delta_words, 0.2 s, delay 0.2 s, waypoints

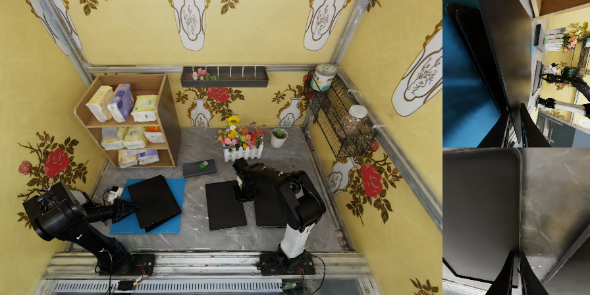R 87 867 398, -13 99 -2, 98 13 13, 9. L -386 832 349, 78 50 38, 48 -86 16, 14. Camera 882, -1 77 64, 100 1 0

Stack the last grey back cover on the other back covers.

R right 1 down 3 near 3 tipaway 0 close 9 L right 1 down 9 near 2 tipnear 4 ccw 2 close 1
